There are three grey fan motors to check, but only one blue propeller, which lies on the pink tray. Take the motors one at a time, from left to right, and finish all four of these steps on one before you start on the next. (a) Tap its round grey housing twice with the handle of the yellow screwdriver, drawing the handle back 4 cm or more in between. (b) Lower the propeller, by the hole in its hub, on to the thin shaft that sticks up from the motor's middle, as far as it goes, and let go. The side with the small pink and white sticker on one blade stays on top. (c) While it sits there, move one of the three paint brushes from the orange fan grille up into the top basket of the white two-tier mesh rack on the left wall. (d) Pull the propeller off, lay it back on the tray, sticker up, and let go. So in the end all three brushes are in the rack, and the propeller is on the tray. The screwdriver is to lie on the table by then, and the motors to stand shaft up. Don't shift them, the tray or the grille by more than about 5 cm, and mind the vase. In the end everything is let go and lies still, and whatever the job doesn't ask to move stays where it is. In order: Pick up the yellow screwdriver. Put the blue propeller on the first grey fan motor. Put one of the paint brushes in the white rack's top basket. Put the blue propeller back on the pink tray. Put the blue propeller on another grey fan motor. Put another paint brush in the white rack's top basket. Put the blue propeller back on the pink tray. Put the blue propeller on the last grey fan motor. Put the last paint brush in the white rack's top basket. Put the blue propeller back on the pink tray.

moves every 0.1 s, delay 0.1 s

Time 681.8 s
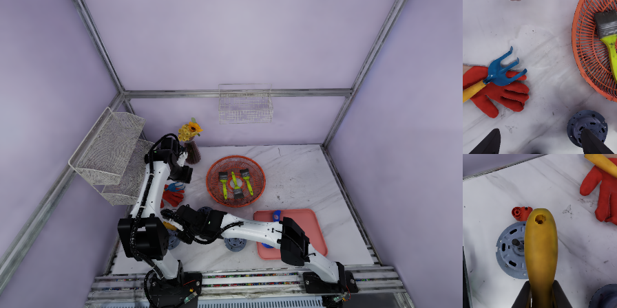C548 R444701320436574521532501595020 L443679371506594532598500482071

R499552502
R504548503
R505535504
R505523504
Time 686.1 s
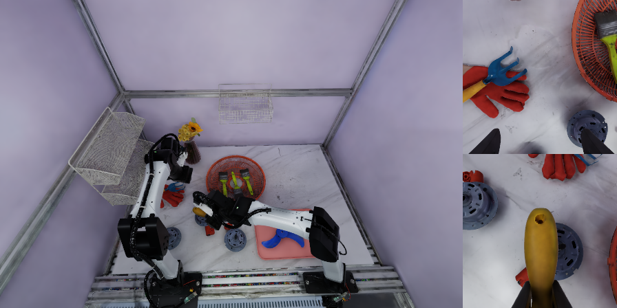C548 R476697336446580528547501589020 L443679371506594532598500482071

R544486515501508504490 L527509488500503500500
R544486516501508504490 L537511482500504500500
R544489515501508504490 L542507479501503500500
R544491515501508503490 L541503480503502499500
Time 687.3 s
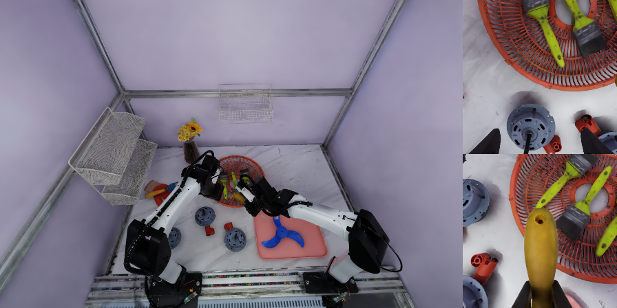C548 R516699351455580539567501574020 L479690357511595528595499467071

R541500513503505502490 L536508482503499500500
R542501513503505502490 L536509482502499500500
R542501512503505502490 L536510482502499500500
R541501513503505502490 L536514482501500500500
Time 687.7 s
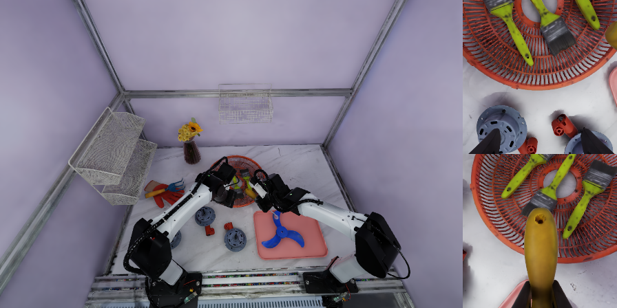C548 R532701358460581543574501567020 L493692350513594530593499463071

R541501512503504503490 L536518482
R540501512503504503490 L535519482500500501500
R540502511503504502490 L535519483500500502500
R539502511504504502490 L536517483501500501500
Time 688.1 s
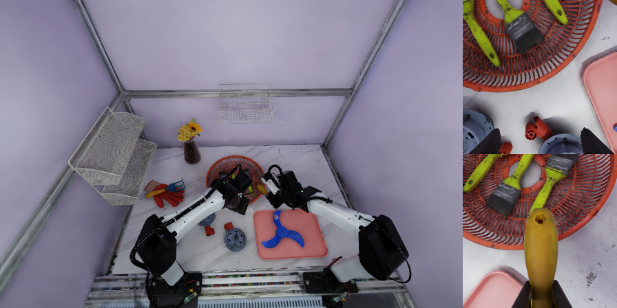C548 R546703363463580547580501561020 L506697345514595528591498459071

R539502511504504502490 L537515484501500501500
R540502511504504502490 L540510485502500500500
R539501512504504502490 L541507487503500499500
R538502512504503502490 L541508486503500499500
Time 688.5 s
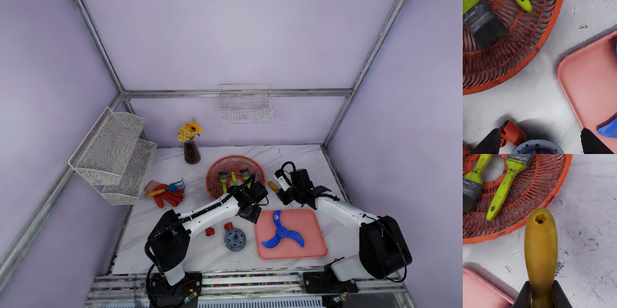C548 R559705369467580551584501554020 L519702339514595527590499456071

R538504511503503502490 L539510485503500499500
R538507510503503502490 L539511485502501500500
R538510510502503502490 L539511485502501500500
R537513509501503502490 L540510485502501500500
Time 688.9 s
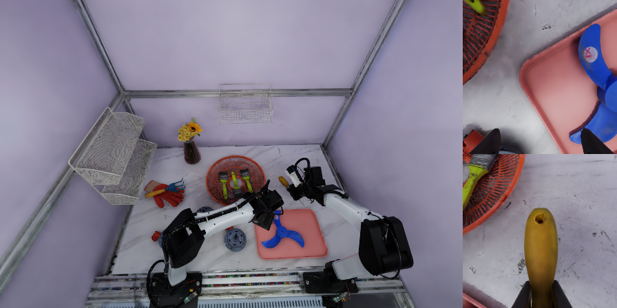C548 R571705374470577556588500548020 L530705334515595527588499453071

R537513510501503502490 L539511484503501500500
R535511510502503502490 L536511484502501500500
R523506507502501502490 L525508488
R512502505503499502490 L521507491502499501500
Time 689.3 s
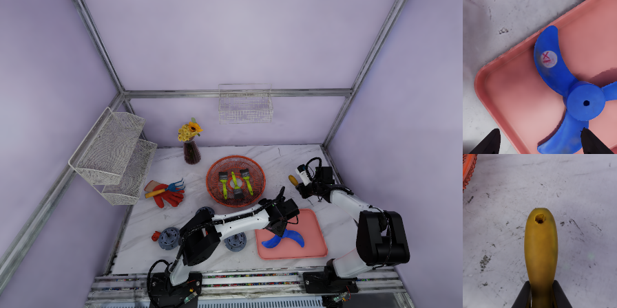C548 R586710378474578557591501541020 L544709329517595526586498449071

R504498504503498502490 L518505492502499501500
R503497503503498502490 L518506491
R503498503502499502490 L514508490502500502500
R503498503 L507508492501500503500
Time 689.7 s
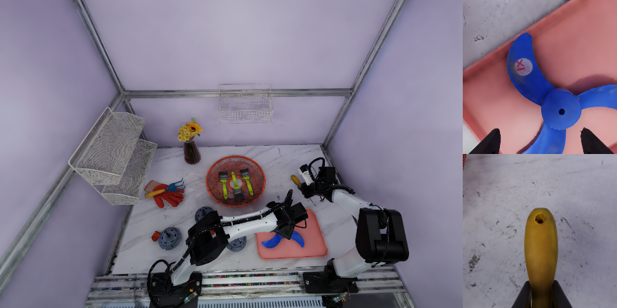C548 R587710379473577557591501541020 L550710327519594527586497449071

R502497502 L505507494501500503500
R500496502 L504505495502500503500
R500495502503499501490 L505505494502500503500
R500495502 L505506492501500503500
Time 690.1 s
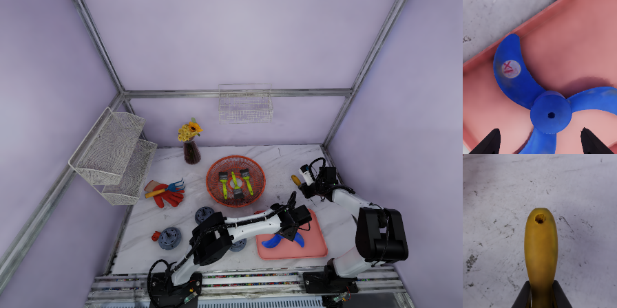C548 R587711379473577557591501541020 L553711326520594527585497448071

R500495502 L505506492501500503500
R501496501 L504506494501500503500
R501497500 L501506495501500503500
R500498500 L499505496501499503500
